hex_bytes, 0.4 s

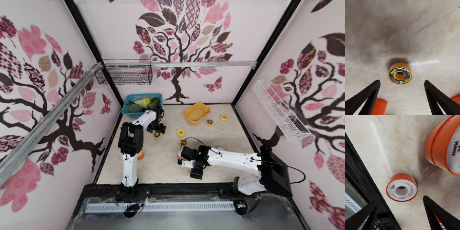R 139 744 176, 1 100 -1, 21 1 98, 87. L -130 752 444, -1 100 -3, 99 0 -15, 88. Camera 797, -1 77 64, 100 1 0

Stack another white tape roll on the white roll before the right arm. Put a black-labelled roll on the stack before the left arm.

81280A9AD8008008000007E280B9747F380380C000
